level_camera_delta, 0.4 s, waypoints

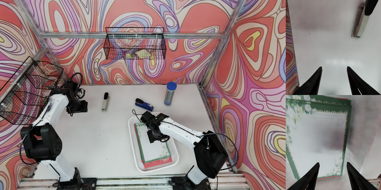R 97 806 334, 13 98 15, 95 -16 26, 68. L -385 740 479, -3 97 24, 99 1 10, 61. Camera 883, 0 77 64, 100 0 0

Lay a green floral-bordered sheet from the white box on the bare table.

R500543507505500500499 L500500500500500500499
